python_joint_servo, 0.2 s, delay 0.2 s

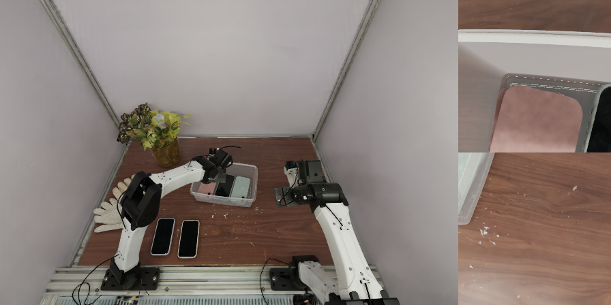R joints 1 58 60 -63 -4 -7, 239 -284 205, 48 9 -88, 18 -98 0, 93. L joints -43 123 97 -43 -26 -34, 416 33 84, 53 12 -84, -1 -99 -15, 89. Camera -132 -70 871, 66 1 -75, 0 -100 -2
right.servo_j([0.025, 1.007, 1.050, -1.107, -0.070, -0.125])
right.gripper.move(0.093)
left.servo_j([-0.746, 2.151, 1.700, -0.755, -0.459, -0.602])
left.gripper.move(0.089)

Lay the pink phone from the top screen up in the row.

right.gripper.move(0.094)
left.servo_j([-0.736, 2.162, 1.698, -0.732, -0.458, -0.597])
left.gripper.move(0.090)
